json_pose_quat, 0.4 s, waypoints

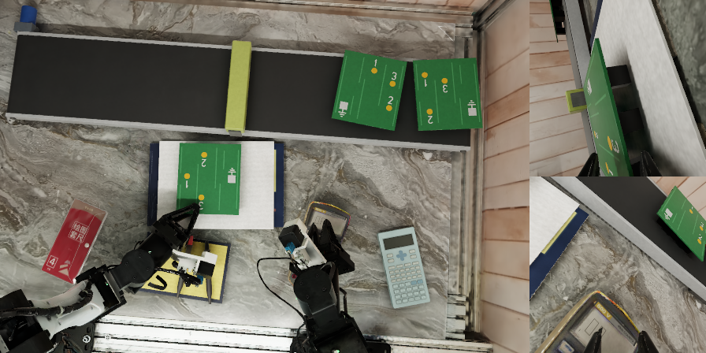R 257 -240 112, 83 0 -56, 35 -79 51, 26. L 272 17 49, 74 -54 -40, -32 23 -92, 29. Camera 252 -144 981, 11 2 -99, 7 -100 -1
{"right": {"position": [0.257, -0.240, 0.112], "rotation": [0.151, 0.835, 0.287, 0.445], "gripper": 0.026}, "left": {"position": [0.272, 0.017, 0.049], "rotation": [0.247, -0.379, 0.746, -0.489], "gripper": 0.029}}

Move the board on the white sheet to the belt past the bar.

{"right": {"position": [0.285, -0.251, 0.117], "rotation": [0.161, 0.783, 0.348, 0.490], "gripper": 0.027}, "left": {"position": [0.277, 0.016, 0.057], "rotation": [0.246, -0.378, 0.753, -0.479], "gripper": 0.009}}
